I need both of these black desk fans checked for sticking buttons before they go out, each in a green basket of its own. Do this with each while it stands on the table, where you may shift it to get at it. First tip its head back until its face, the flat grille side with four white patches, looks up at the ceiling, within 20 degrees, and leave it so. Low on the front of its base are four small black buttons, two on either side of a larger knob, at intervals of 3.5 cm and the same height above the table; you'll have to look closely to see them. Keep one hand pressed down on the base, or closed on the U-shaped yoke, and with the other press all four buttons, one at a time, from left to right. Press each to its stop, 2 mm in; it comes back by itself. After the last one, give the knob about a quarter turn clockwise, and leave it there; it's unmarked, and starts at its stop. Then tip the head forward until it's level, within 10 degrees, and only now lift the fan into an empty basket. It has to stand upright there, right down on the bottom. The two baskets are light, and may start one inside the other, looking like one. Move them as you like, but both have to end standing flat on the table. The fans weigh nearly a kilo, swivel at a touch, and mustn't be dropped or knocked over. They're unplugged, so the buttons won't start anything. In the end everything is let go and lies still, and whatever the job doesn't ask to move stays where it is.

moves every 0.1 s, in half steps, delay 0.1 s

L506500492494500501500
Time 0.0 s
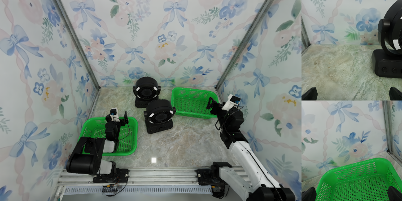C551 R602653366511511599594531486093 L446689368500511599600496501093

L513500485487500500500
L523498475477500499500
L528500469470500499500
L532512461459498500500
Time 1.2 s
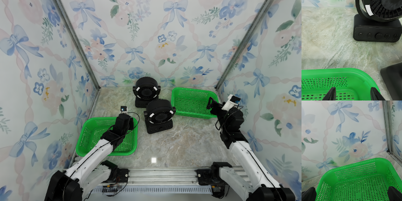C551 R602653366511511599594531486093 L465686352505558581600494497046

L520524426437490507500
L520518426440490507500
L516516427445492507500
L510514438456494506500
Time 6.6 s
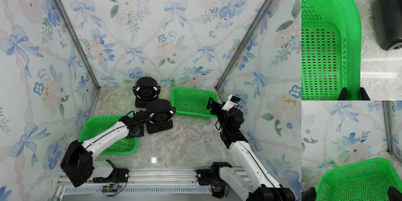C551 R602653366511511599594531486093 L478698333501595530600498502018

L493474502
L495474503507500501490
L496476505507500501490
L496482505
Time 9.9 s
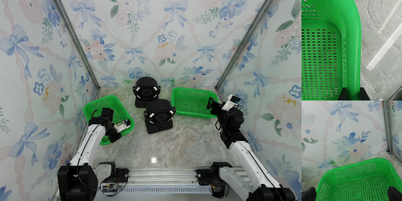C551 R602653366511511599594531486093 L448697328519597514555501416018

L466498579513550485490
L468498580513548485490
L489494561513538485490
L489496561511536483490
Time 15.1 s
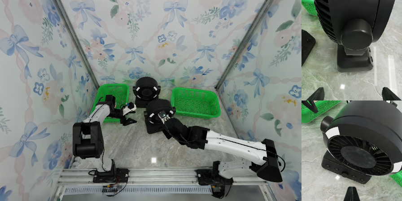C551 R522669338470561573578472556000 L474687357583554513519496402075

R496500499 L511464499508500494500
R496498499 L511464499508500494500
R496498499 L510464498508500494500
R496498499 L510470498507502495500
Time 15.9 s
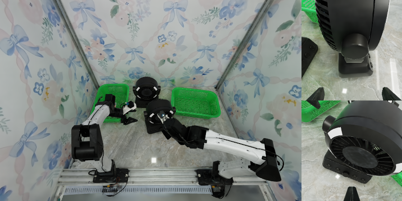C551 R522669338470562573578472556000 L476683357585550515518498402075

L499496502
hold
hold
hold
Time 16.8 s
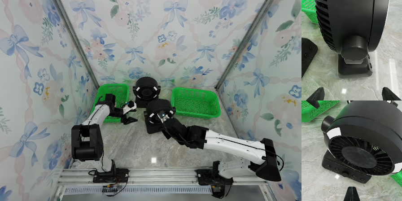C551 R522669338471561573578471555000 L477683357585550514518498402075

R499500514 L548530508
R496498517 L538528513
R495498522 L534522518503494503500
R495496525 L530522520503494505500
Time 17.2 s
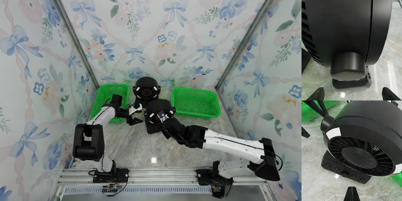C551 R522669339471562573578471555000 L486685357587548512515497401075

R492496525 L529526519501494506500
R491496524 L516526516501492506500
R490496525 L504528511498492506500
R491496524 L495530509498492506500
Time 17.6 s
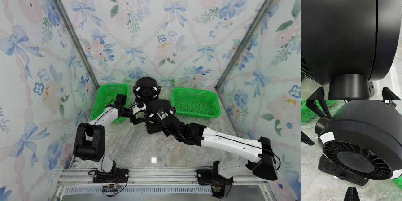C551 R522669342472562573579470554000 L491685358587547512515499401075

R489494522 L494526508499494507500
R489494520 L495526506499494507477
R489494520 L495526506499496507477
R492494519 L496522505498496506487
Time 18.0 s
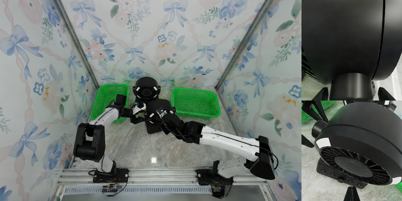C551 R521669345472562573578470555000 L491686358586548514516499401059

R493494518 L496514505
R490494528 L499512502499498502460
R487496538 L500508500499500502460
R486488545502498504500 L501504498498500499465
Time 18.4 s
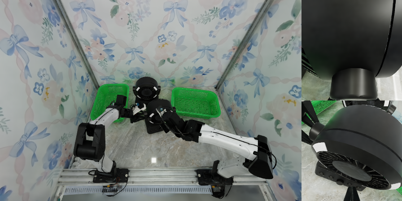C551 R521669347472562573579471554000 L490688359585550515518499402035

R486480545 L500504500500500500466
R486470548 L500504500500500500466
R488468552 L500504500
R487478567500496500500 L500504500
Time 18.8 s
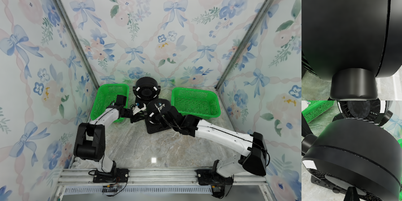C551 R519667354473562574579471553000 L490688359585550515518499402035

R486488579497496497500 L500504500
R488510581494494495500 L500504500
R490530575492492494500 L500504500
R491544558491492492500 L500504500
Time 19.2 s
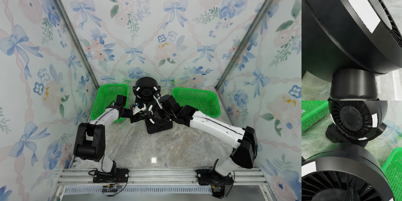C551 R517664367473562574580471553000 L490688359585550515518499402035

R493552549489492491500 L500504500
R496558536489492491500 L500504500
R498558527489492491500 L500504500
R500558518488492493500 L500504500
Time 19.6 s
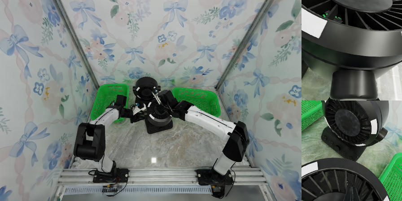C551 R515666375474562574580471553000 L490688359585550515518499402035

R501558514488492493500 L500504500
R501560511488492493500 L500504500
R502564510486494491500 L500504500
R504562508486494491500 L500504500
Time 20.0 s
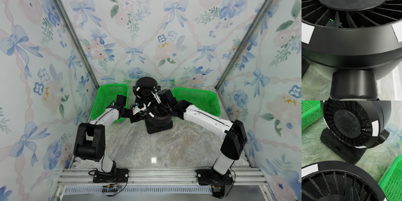C551 R515668377473562573579471554000 L490688359585550515518499402035

R505562504486494491500 L500504500
R504562501485494490500 L500504500
R506562499485494490500 L500504500
R505538491488494493500 L500504500
R505514481489494494500 L501504498
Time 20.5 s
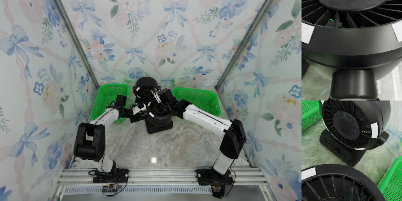C551 R515668379473562574579471554000 L490688359586550515518499402035

R507486472493496496500 L500504500
R508458462496496499500 L500504500
R510432459500498500500 L500504500
R508432462 L500504500
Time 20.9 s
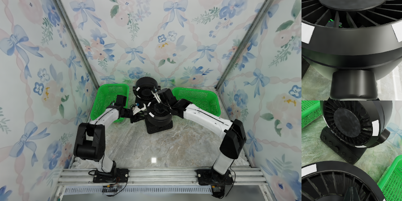C551 R515668377474565572578470555000 L490688359586550515518499402035

R498422446510496503500 L500504500
R494420432514494501500 L500504500
R488420420518494500500 L500504500
R485436415519492495500 L500504500
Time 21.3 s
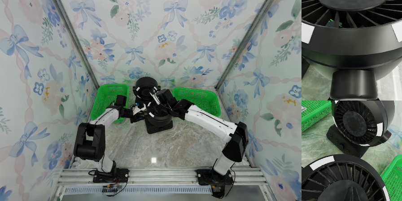C551 R512662369472564571575468558000 L490688359586549515518499402035

R486454416519494490500 L500504500
R489474416517494486500 L500504500
R500480440515496489500 L500504500
R503488443516496487500 L500504500
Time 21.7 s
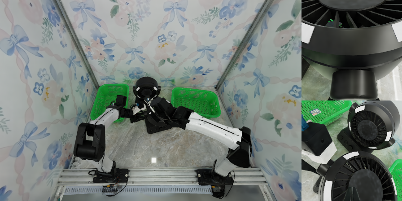C551 R506658355470561573568460561000 L490688359586549515518499402035

R500488440519496487500 L500504500
R492488428521492484500 L500504500
R493484442519492490500 L500504500
R498498455520494488500 L500504500
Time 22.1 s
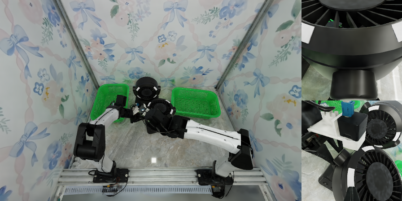C551 R502661345471560575560451563000 L490688359586549515518499402035

R502512460521494487500 L500504500
R494522454523492485500 L500504500
R492504462519492492500 L500504500
R495512478519494492500 L500504500
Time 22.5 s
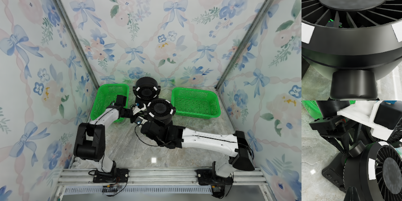C551 R500667336473558576549440563000 L490688359586549515518499402035

R498532490520494491500 L500504500
R497556487521492484500 L500504500
R493540486517492488500 L500504500
R491540498518494491500 L500504500
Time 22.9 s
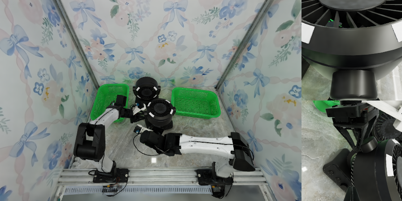C551 R500676333474556579540432561000 L490688359586549515518499402035

R495546506518494491500 L500504500
R501564508520492485500 L500504500
R499548507516494490500 L500504500
R500544513516494490500 L500504500
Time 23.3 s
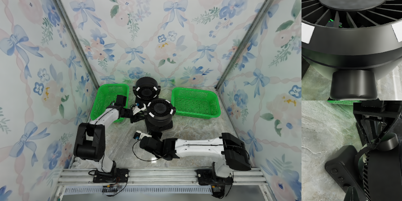C551 R500687333476554581530425559000 L490688359586549515518499402035

R500542518516492493500 L500504500
R507558524517492488500 L500504500
R508546519515494489500 L500504500
R508540528515496491500 L500504500
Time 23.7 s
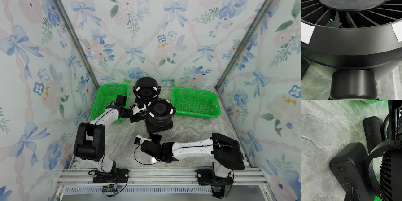C551 R501698333476553582520420557000 L490688359586549515518499402035

R509528530517496496500 L500504500
R511532530515496494500 L500504500
R511532527514498493500 L500504500
R507518524513498497500 L500504500
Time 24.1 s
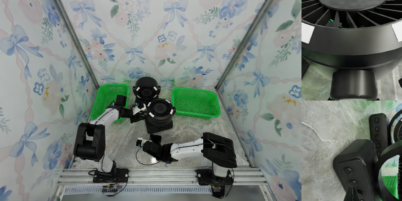C551 R502707336477551583512417554000 L490688359586549515518499402035

R506510521511498499500 L500504500
R508506519511500499500 L500504500
R509506518508500499500 L500504500
R509506515508500499500 L500504500
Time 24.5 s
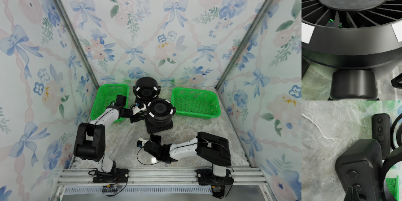C551 R503711338477549584508415552000 L490688359586549515518499402035

R511506515507500498500 L500504500
R511508515507500498500 L500504500
R511508515507502498500 L500504500
R508504512 L500504500
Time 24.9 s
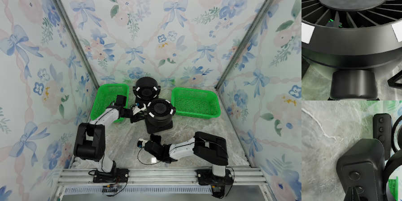C551 R503713340477548585506414550000 L490688359586549515518499402035

R508498509 L500504500
R508494509 L500504500
R509492508
R509492508 L500504500
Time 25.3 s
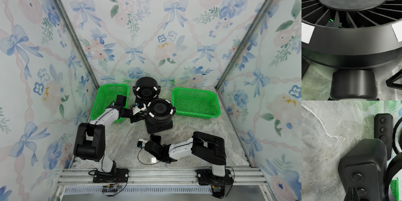C551 R503714340477548585505413550000 L490688359586549515518499402035

R509494508 L500504500
R509494508 L500504500
R506494505 L500504500
R503494503 L500504500
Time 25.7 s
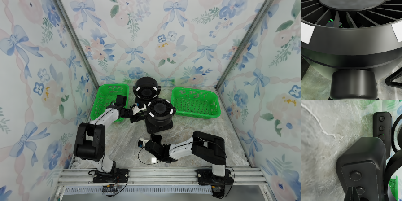C551 R504714341478547586506413549000 L490688359586549515518499402035

R500494500 L500504500
R498494499 L500504500
R498494499 L500504500
R498496499 L500504500
R498496499 L500504500
R498496499 L500504500
R498496499 L500504500
R498496499 L500504500
R498496499 L500504500
R498496499 L500504500
L500504500
R495504519 L498506499
R491512536502502504500 L498508499
R490512534 L498508499
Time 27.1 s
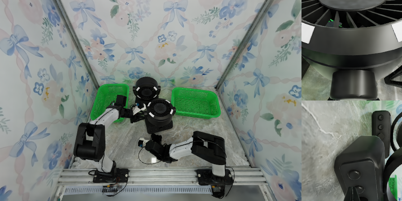C551 R505713342479546586506412548000 L490688359586549515518499402035

R487514523 L498508499
R482516506 L497508500
R483514502 L497508500
R481520508 L498508499
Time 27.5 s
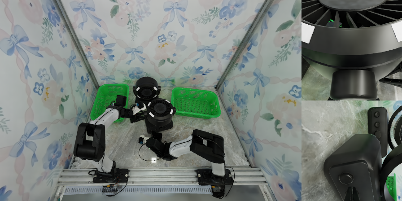C551 R505713345480544588509412546000 L490688359586549515518499402035

R484524513 L498508499
R489522517 L497508500
R493518518 L498508499
R494512513 L498508499
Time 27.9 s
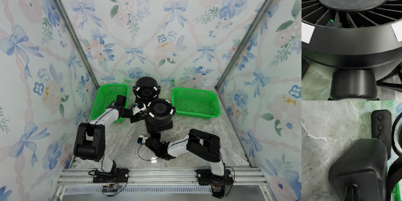C551 R503716347479545587508412547000 L490688359586549515518499402035

R495510512 L498508499
R500498490 L498508499
R506486471 L498508499
R535488482502494491500 L498508499
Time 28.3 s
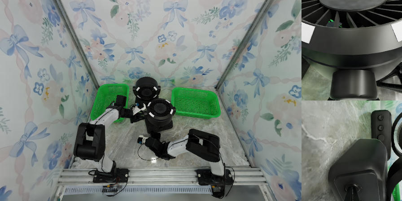C551 R503716347479544587508412547000 L490688359586549515518499402035

R566488495504492483500 L498508499
R569488508505492481500 L498508499
R537488518503494490500 L498508499
R508488522504494498500 L498508499
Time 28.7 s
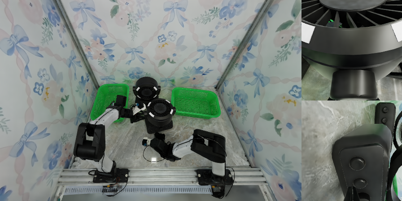C551 R512716346480546587498411546000 L490688359586549515518499402035

R494490513 L498508499
R495492506 L498508499
R499496502 L498508499
L498508499
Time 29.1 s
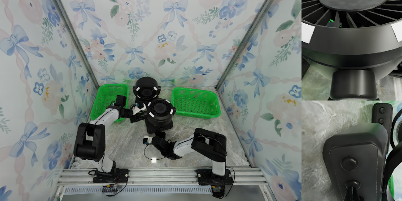C551 R512715348478544587497411545000 L490688359586549515518499402035

R499504507 L498508499
R500510513 L498508499
R499514517 L498508499
R498520519 L498508499
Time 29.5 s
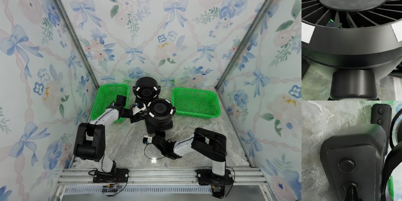C551 R511715349478544587498411545000 L490688359586549515518499402035

R494516513 L498508499
R495514509 L497508497
R503498487 L497508497
R508484462 L497508497
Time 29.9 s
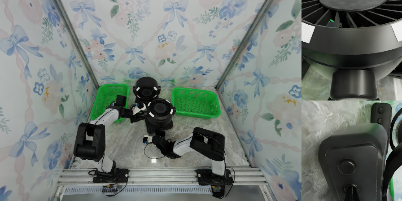C551 R511715350478543587498410544000 L490688359586549515518499402035

R540484468498498493500 L497508497
R572484479500496490500 L497508497
R575488497500498490500 L497508497
R571498517502496488500 L497508497
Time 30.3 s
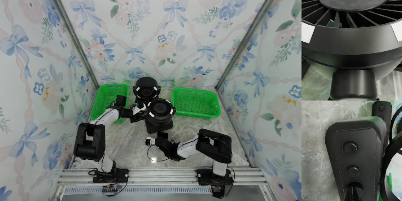C551 R518714346478545587494411545000 L490688359586549515518499402035

R564498532503494490500 L497508497
R555498530505492491500 L497508497
R528494526504492495500 L497508497
R498490519504490501500 L497508497
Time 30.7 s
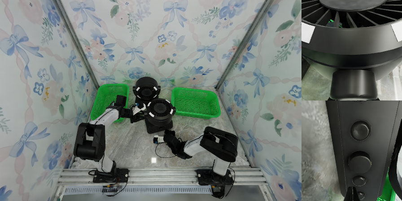C551 R530716350482547587488412545000 L490688359586549515518499402035

R487488513503492505500 L497508497
R489492507502494504500 L497508497
R493496502 L497508497
R496498502 L497508497
